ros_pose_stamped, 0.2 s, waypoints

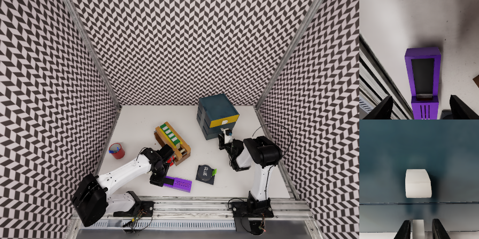R 424 -211 51, 93 27 -24, 28 -96 1, 27. L 136 159 85, -4 -11 -99, 96 -27 -1, 67. Camera -112 61 901, 62 1 -78, 1 -100 -1
right_pose: {position: {x: 0.4237, y: -0.2111, z: 0.0511}, orientation: {x: -0.780, y: -0.112, z: -0.610, w: 0.083}}
right_gripper: {position: 0.0274}
left_pose: {position: {x: 0.1365, y: 0.1591, z: 0.0847}, orientation: {x: 0.796, y: 0.603, z: -0.049, w: 0.030}}
left_gripper: {position: 0.0672}

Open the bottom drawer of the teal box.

right_pose: {position: {x: 0.4228, y: -0.2102, z: 0.0400}, orientation: {x: -0.787, y: -0.111, z: -0.601, w: 0.083}}
right_gripper: {position: 0.0246}
left_pose: {position: {x: 0.1364, y: 0.1592, z: 0.0844}, orientation: {x: 0.796, y: 0.603, z: -0.049, w: 0.030}}
left_gripper: {position: 0.0680}
